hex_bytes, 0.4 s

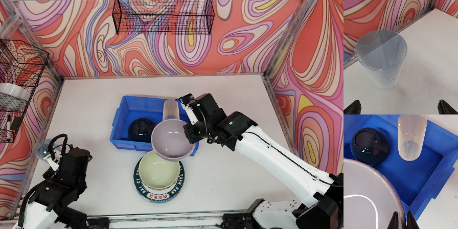R 63 637 371, -33 81 48, 87 6 49, 8. L -387 702 282, -58 50 64, 70 -9 71, 86. Camera 848, 0 83 56, 100 0 0

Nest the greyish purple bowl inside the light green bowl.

70B5E37B98977E2752FFF80C77B82984D8207B909C
